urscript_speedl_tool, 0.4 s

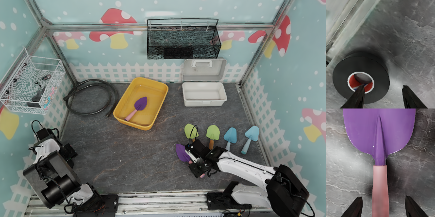R 195 910 272, -9 99 14, 82 0 57, 59. L -449 899 303, -10 99 9, 71 0 71, 53. Camera 940, 2 82 57, 100 -3 0

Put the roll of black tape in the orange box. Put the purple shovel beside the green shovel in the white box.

speedl(in_tool([0.000, 0.000, 0.016, -0.01, 0.00, 0.01]), a=5) # right
rq_move(134) # right
speedl(in_tool([-0.004, 0.002, 0.042, 0.00, 0.01, 0.00]), a=5) # left
rq_move(106) # left
